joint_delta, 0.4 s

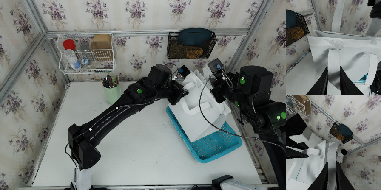R joints 16 67 99 -54 8 -30, 300 -233 457, 93 14 -35, 32 -80 51, 15. L joints -49 110 117 -33 16 6, 330 -146 357, 37 -83 -42, -91 -41 1, 21. Camera -145 35 886, 65 -1 -76, -1 -100 0

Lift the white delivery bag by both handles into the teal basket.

R431490492484443462493 L481564585466494505494
